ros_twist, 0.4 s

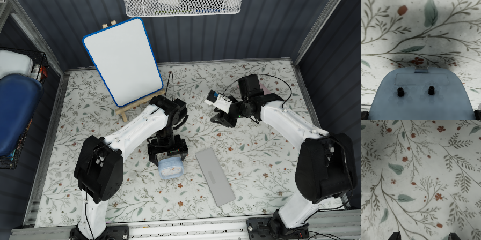R 402 -130 102, 26 61 -75, 91 -41 -1, 40. L 239 53 78, -41 -5 -91, 15 -99 -2, 87. Camera 19 10 836, 45 0 -89, -5 -100 -2

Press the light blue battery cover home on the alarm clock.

right_twist: {linear: {x: 0.000, y: 0.000, z: 0.000}, angular: {x: 0.00, y: 0.00, z: 0.00}}
right_gripper: {position: 0.040}
left_twist: {linear: {x: 0.000, y: 0.000, z: -0.010}, angular: {x: 0.00, y: 0.00, z: 0.00}}
left_gripper: {position: 0.077}
